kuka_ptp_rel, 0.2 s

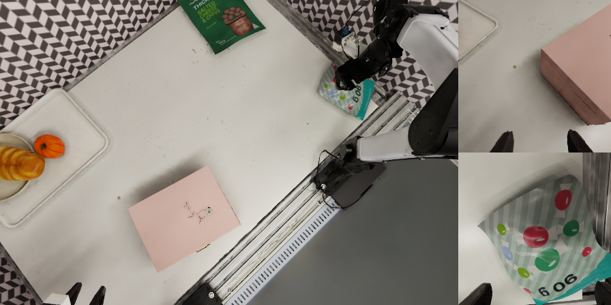R joints -46 84 56 -60 -1 -37, 169 -478 79, 1 0 -100, -16 -99 0, 80. L joints 49 74 60 -87 51 105, 208 346 196, 50 -60 -62, -76 -64 0, 43. Camera 155 17 752, 13 -13 -98, -67 -74 1

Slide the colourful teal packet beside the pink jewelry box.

R: PTP_REL {A1 -0.02, A2 0.26, A3 0.14, A4 0.05, A5 0.01, A6 -0.02}
R: GRIP(80.0)
L: GRIP(43.9)
